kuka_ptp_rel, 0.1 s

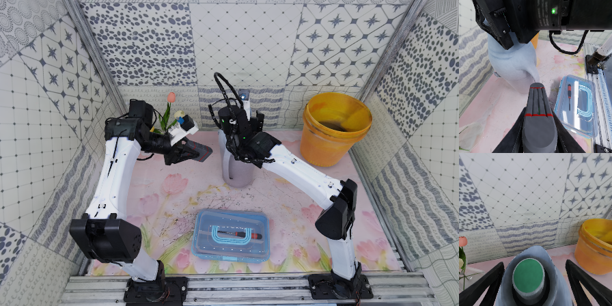R joints 49 118 123 -25 58 18, 460 13 377, 97 -16 -20, -17 -99 -2, 86. L joints -2 90 103 -76 50 60, 329 173 330, 24 -78 -58, -96 -29 -1, 26. Camera -133 69 885, 63 -1 -77, -1 -100 0

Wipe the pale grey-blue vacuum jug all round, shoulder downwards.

R: PTP_REL {A1 -0.29, A2 0.68, A3 1.14, A4 -0.35, A5 -0.08, A6 -0.04}
R: GRIP(87.0)
L: GRIP(12.4)
